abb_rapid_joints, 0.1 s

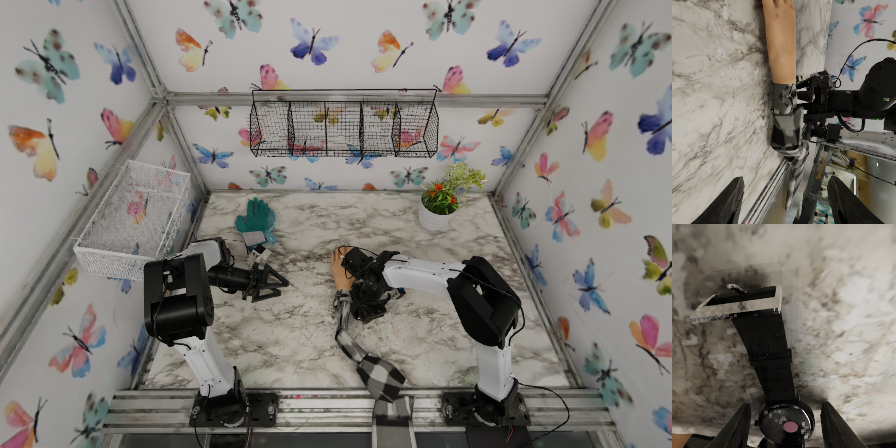R joints 46 116 77 -47 -8 116, 243 -17 17, -5 15 -99, -94 -35 0, 52. L joints 13 106 63 -71 62 26, 272 215 116, 0 -91 -42, 1 -42 91, 59. Camera -122 70 881, 63 -1 -78, -1 -100 1
T_ROB_R: MoveAbsJ [46.4,115.8,76.6,-47.1,-7.5,115.6], vmax, fine, tool0;
T_ROB_R: g_MoveTo 52.3;
T_ROB_L: MoveAbsJ [12.7,106.4,62.9,-70.8,62.3,26.1], vmax, fine, tool0;
T_ROB_L: g_MoveTo 58.6;

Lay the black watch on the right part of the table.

T_ROB_R: MoveAbsJ [46.8,116.3,76.6,-46.4,-7.9,115.9], vmax, fine, tool0;
T_ROB_R: g_MoveTo 51.6;
T_ROB_L: g_MoveTo 59.8;
